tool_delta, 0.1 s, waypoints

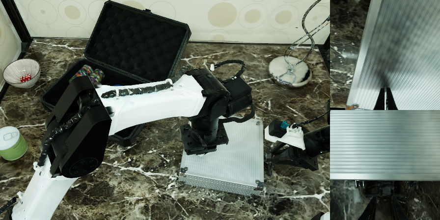R 289 664 355, -59 80 11, 19 1 98, 24. L 93 641 357, 6 100 3, 99 -6 16, 4. Camera 719, 0 79 61, 100 0 0

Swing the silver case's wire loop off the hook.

R506505502498492501491 L500498530503500500499
